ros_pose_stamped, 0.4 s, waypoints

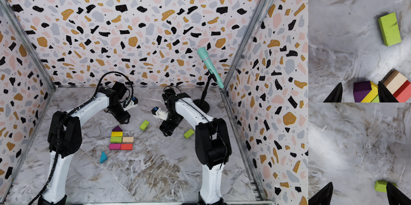R 368 -175 90, 5 5 -100, 81 -58 2, 83. L 440 69 74, 14 -22 -97, -78 -62 3, 53. Camera -129 -63 897, 64 -3 -77, -2 -100 3
right_pose: {position: {x: 0.3680, y: -0.1747, z: 0.0899}, orientation: {x: -0.888, y: -0.458, z: -0.035, w: 0.009}}
right_gripper: {position: 0.0828}
left_pose: {position: {x: 0.4398, y: 0.0689, z: 0.0744}, orientation: {x: 0.894, y: -0.428, z: 0.111, w: 0.071}}
left_gripper: {position: 0.0526}

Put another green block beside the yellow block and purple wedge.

right_pose: {position: {x: 0.3799, y: -0.2755, z: 0.0724}, orientation: {x: -0.930, y: -0.368, z: -0.005, w: -0.002}}
right_gripper: {position: 0.0834}
left_pose: {position: {x: 0.4403, y: -0.0382, z: 0.0568}, orientation: {x: 0.944, y: -0.280, z: 0.165, w: 0.051}}
left_gripper: {position: 0.0539}
